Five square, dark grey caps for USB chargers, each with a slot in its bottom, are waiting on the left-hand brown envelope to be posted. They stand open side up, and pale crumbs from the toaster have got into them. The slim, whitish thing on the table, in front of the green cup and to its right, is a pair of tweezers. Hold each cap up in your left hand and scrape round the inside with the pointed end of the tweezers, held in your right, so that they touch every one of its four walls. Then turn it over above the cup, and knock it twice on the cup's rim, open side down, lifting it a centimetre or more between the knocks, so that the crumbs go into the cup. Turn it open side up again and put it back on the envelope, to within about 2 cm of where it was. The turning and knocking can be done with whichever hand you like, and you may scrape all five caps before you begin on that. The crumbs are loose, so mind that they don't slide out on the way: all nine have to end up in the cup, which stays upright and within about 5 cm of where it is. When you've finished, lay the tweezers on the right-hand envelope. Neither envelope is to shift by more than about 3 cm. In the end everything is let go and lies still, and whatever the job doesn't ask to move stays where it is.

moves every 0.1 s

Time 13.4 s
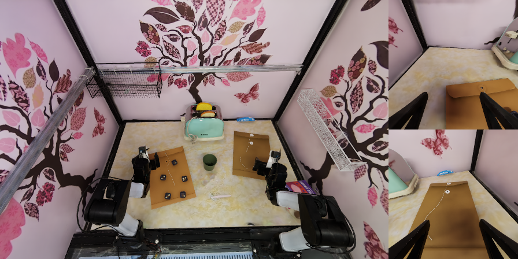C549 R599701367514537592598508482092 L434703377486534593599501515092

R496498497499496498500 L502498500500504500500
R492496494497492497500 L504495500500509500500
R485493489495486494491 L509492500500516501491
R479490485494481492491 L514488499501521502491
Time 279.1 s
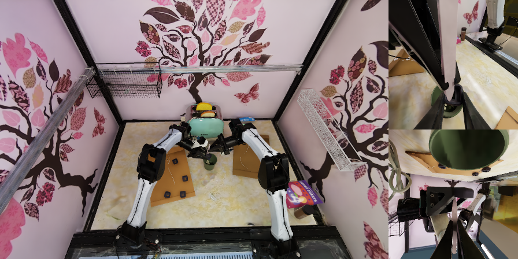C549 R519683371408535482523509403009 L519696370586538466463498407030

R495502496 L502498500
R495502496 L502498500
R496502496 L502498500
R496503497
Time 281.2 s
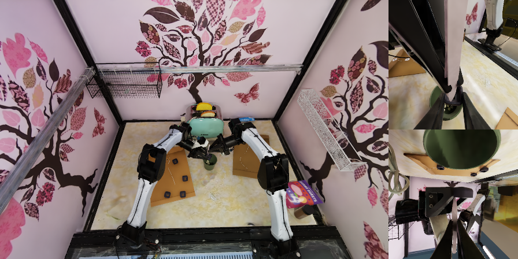C549 R519683370409537481523506403009 L520696369586537465463498407030

R499497496493501504492
R505493497490502506492
R506489498489503509492
R507486498488503511492
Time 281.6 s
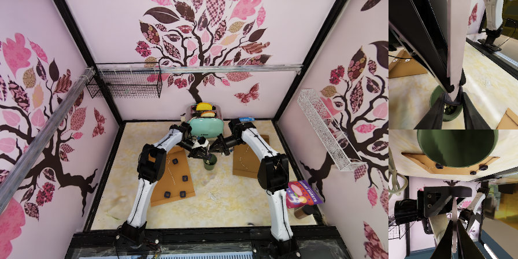C549 R519682369409535480523504403009 L520695369586536465463499407030

R508481501488504514492 L499500502
R508477502489503517492 L498502502
R520479510490507515492 L497503501
R537489518491510509492 L492505505500498503490
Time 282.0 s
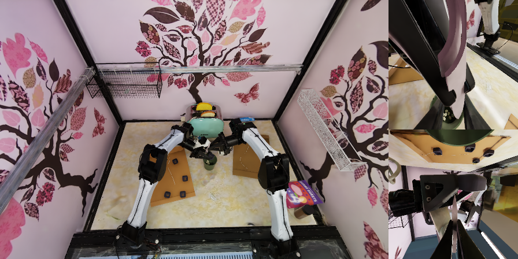C549 R518676369405521479522505403009 L523693368587532463461500408030

R538495520492511505492 L490508506501497506490
R547500522492513502492 L491508506499494506490
R550504522492513499492 L492507505498491505490
R553506521491514498492 L495502504496487503490
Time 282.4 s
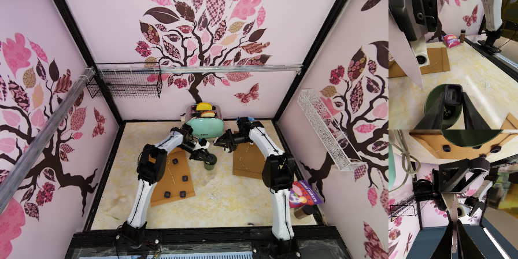C549 R526674375402516487515506401009 L522697367587535464463496407030

R554506521491514498492 L498494508498484502490
R544506515491511498492 L499489512501487500490
R540506512491510498492 L501489515502488499490
R537506510491510498492 L501492515501489499490
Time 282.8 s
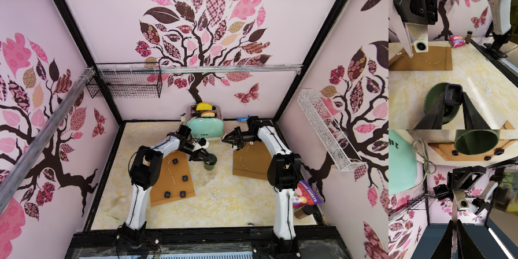C549 R538673380401516496505506400009 L521696367590536475476491403030

R536509509491509498492 L499497510499489500490
R534510508491509498492 L499495509500490500490
R534508507491509498492 L500493509502492500490
R532509506491508499492 L501491509503493499490
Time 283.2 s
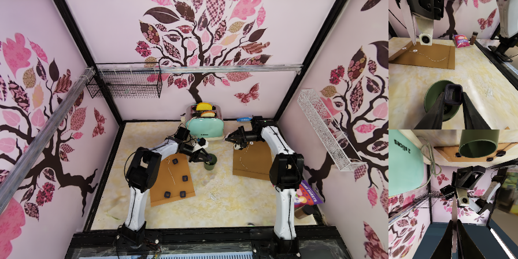C549 R542673382401516501500506400009 L521697368591536481484488402030

R529508504491507499492 L501492508503494499490
R528508504490507499492 L500494506502495500490
R526508503490507498492 L499494505502496500490
R524508503491506498492 L500494505500489500490
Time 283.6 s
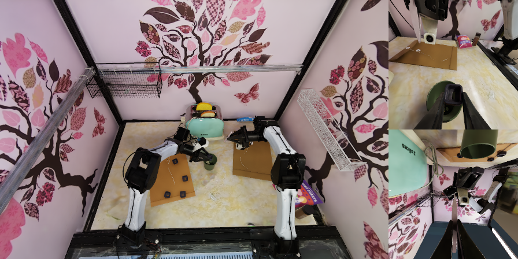C549 R545673383401516502498506400009 L521697368592536484489486402030

R521508502491506498492 L500494504498483501490
R520508502491505498492 L501493505497478501490
R520508502491505498492 L504488512498475500490
R520508501491505498492 L504487516498473499490
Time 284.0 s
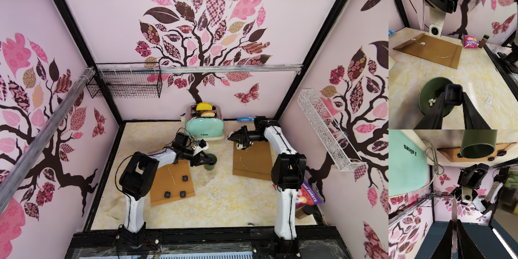C549 R546673383401516504497504400009 L521699365592539497507478403030

R518509501492505498492 L503487518498472499490
R511509501493503498492 L501488518499474499490
R503509499495501498492 L500487518499476499490
R499505499 L499487517501483499490
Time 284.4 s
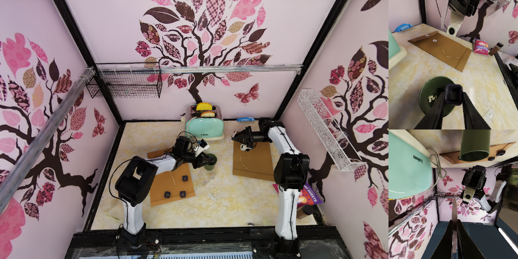C549 R551674384402517507493499400009 L522699366590542514527472408030

R499504499 L498488515503488498490
R499503499 L497490513504492498490
R499503499 L497491510505495498490
R498502500 L498490508505496498490
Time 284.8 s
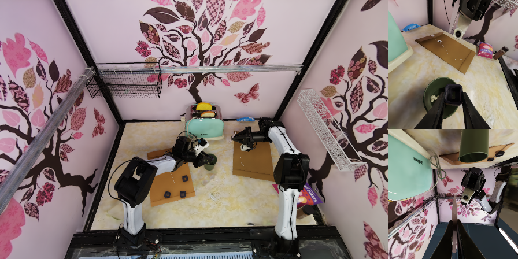C549 R551674384402518507493499400009 L522698368589542519533472410030

R498502500 L498490507505497498490
R499502500 L498491506504498499490
L499493505503499499490
L499497503
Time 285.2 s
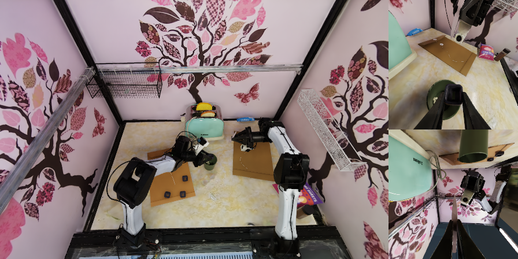C549 R551675384402518507493498400009 L522696369589540522534474410030

L499499502
hold
hold
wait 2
L501501499479491495490
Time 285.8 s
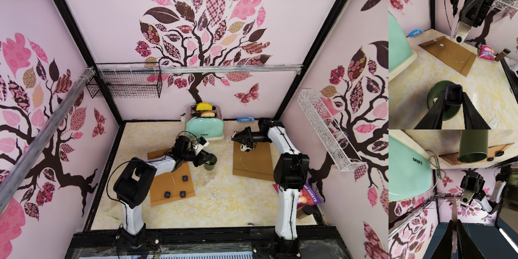C549 R551675384402518507493498400009 L522696369589540522534473410030

L501501499458482489490
L500501500440474484490
L499501500431469482490
L500501500426468481490
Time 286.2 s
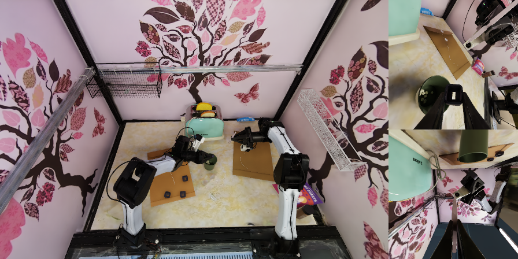C549 R551675384402518507493498400009 L522696370589540523545429446030

L500501500424467480490
L499501500423466480490
L500501500422466480490
L500501500422466480490
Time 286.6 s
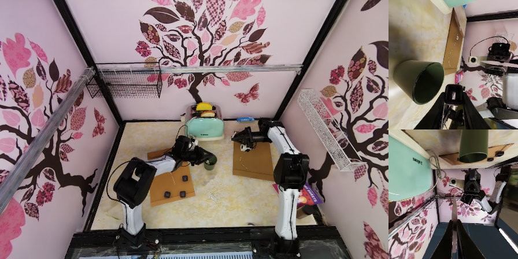C549 R551675384402518507493498400009 L522696370589540523535409522030

L499501500422466480490
L499501501440480484490
L499501501458495486490
L501502501472507487490
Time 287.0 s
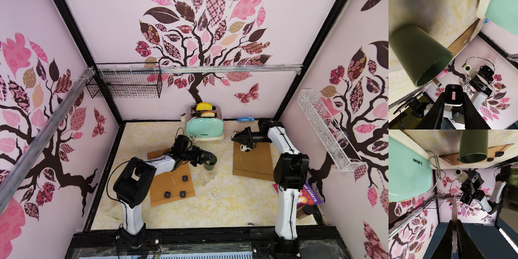C549 R551675384402518506493498400009 L522694370591537519513430570030

L501505502478514488490
L501510499479517490490
L502510495479519491490
L501510492477518492490
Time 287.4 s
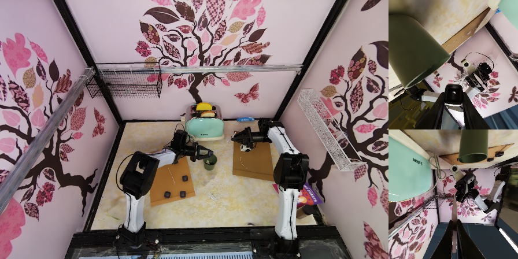C549 R551675384402518506493498400009 L523693373596528502516439578030

L500511491475518493490
L498513490473515495490
L497513491471513497490
L497513486477512498490
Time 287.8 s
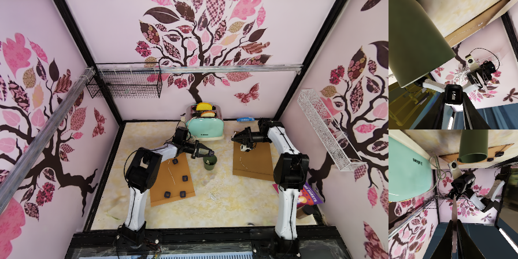C549 R551675384402518506493498400009 L523693373596522485524452584030

L497513483484512498490
L497514478486512498490
L498515477487511498490
L498516478487510499490
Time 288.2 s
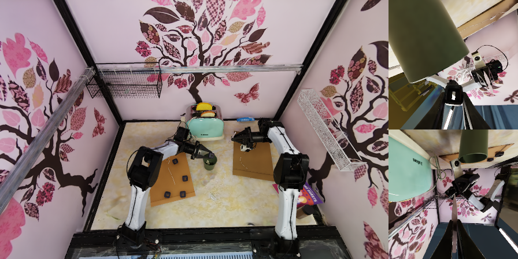C549 R551675384402518506493498400009 L523694369595519476530457585030

L498515481487509499490
L498513483484507500490
L499513483481506501490
L499512484482505501490
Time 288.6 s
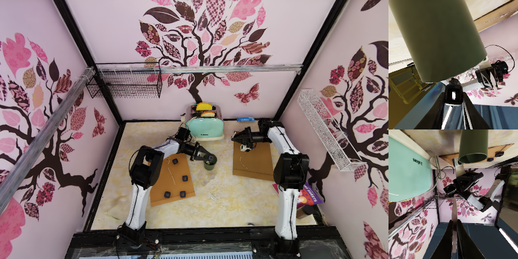C549 R551675384402518506493498400009 L522694366594518470535462586030

L500512485481505502490
L500511483479505503490
L500511485481505502490
L500511486483504501490
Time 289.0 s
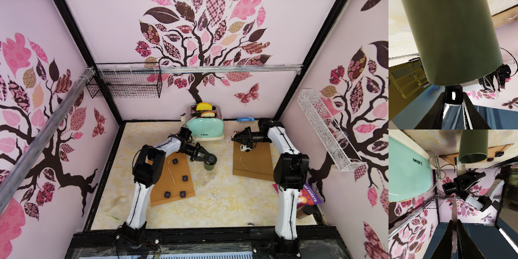C549 R551675384402518506493498400009 L523695365592518466538469587030

L499510488486502501490
L499509489487502500490
L500508491488502500490
L500508491489501500490
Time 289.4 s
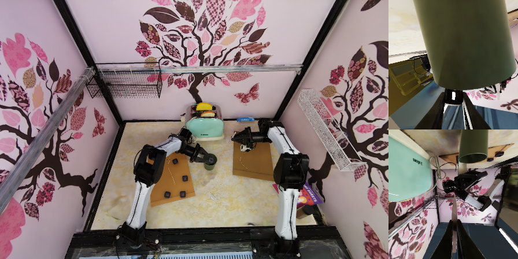C549 R551675384402518506493498400009 L522696364592516464539473588030

L500508493490501500490
L500505495493501500490
L500503497495500500490
hold
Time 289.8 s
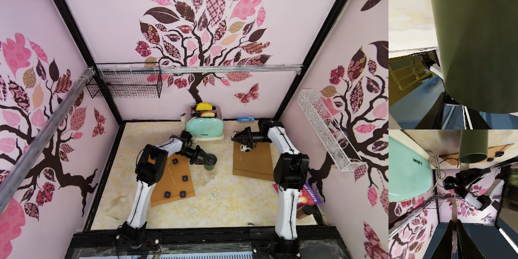C549 R551675384402518506493498400009 L522698362592514462540480590030

hold
L500497500
L500497500
L500497500
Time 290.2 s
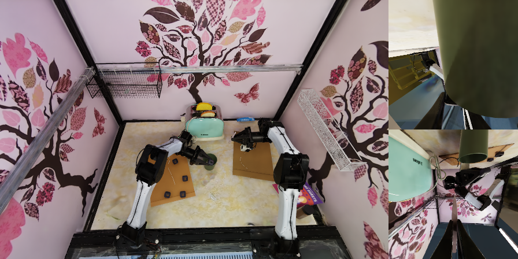C549 R551675384402518506493498400009 L522698362592513462540481590030

L500497500
L500496500
L500496500
L500496500
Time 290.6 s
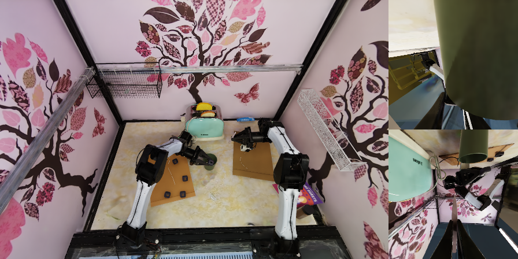C549 R551675384402518506493498400009 L522699362592513462540481590030

L500495500
L500495500
L500496500
hold
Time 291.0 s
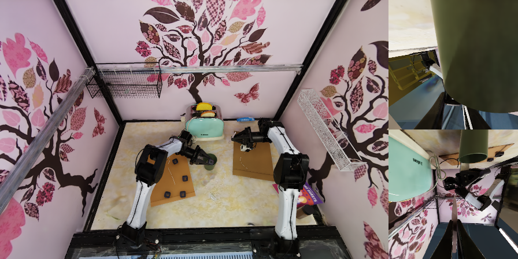C549 R551675384402518506493498400009 L522697362592513463539480590030

hold
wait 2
L500505500501500503490
L501509500502500505490
L500518502504499510490
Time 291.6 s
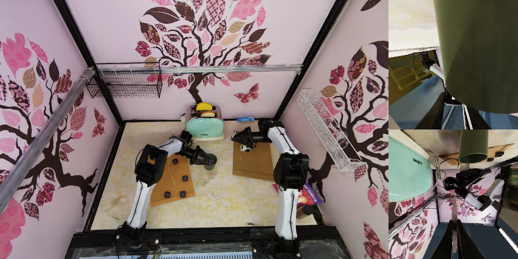C549 R551675384402518506493498400009 L522698362592514462540481590030

L498527506507498515490
L496531508508497517490
L494531509509497518490
L495524508507497514490
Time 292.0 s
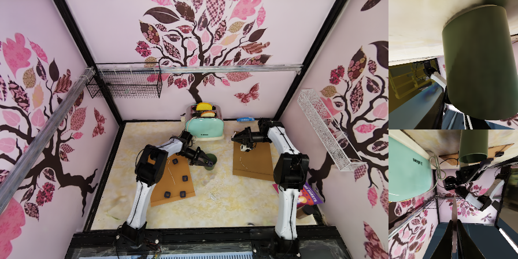C549 R551675384402518506493498400009 L522704363590527465541481589030

L497517506505498510490
L499504502501500501490
L502492498496501492490
L503483496494502487490
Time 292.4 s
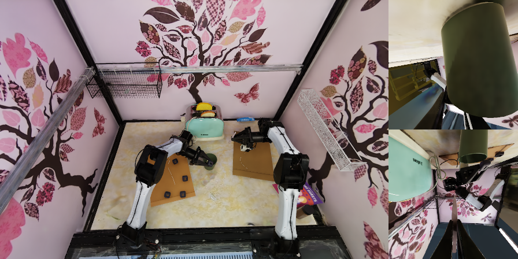C549 R551675384402518506493498400009 L522702362590527465541480589030

L503475495491503482490
L502481496493502486490
L501488498495502491490
L499508502501500502490
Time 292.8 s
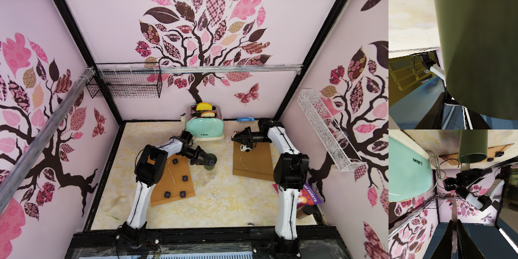C549 R551675384402518506493498400009 L523697361591515462540480589030

L497522506505498512490
L495532510508497517490
L494538512509496521490
L495530510507497516490
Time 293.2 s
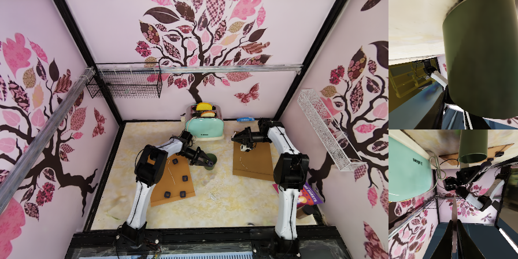C549 R551675384402518506493498400009 L522703362590527465541481589030

L496522508505498511490
L500503503500500500490
L502491500497501493490
L503484498495502488490
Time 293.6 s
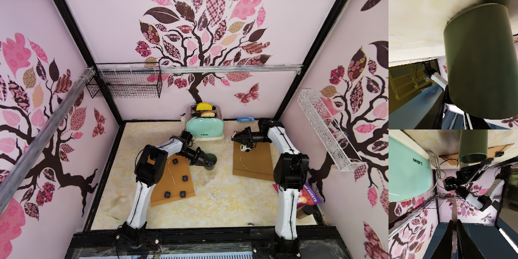C549 R551675384402518506493498400009 L522703362590527465541481589030

L503477497493503484490
L502482498494502487490
L502489500496501492490
L501497502498500495490
